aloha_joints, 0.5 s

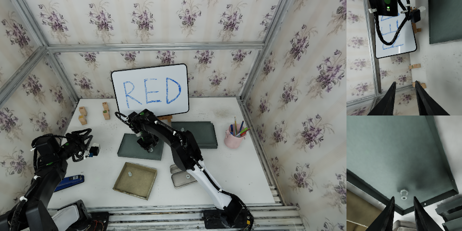R joints 45 149 138 -83 2 1, 335 40 37, -1 -5 -100, 71 -71 3, 33. L joints 21 61 28 10 45 105, 326 307 191, 87 -41 -27, -26 10 -96, 34. Camera -146 -66 863, 65 -2 -76, -2 -100 0
[0.365, 1.069, 0.484, 0.179, 0.787, 1.836, 0.37, 0.781, 2.599, 2.412, -1.454, 0.027, 0.019, 0.36]

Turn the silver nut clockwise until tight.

[0.365, 1.069, 0.484, 0.179, 0.787, 1.836, 0.37, 0.779, 2.581, 2.318, -1.386, 0.022, 0.019, 0.37]
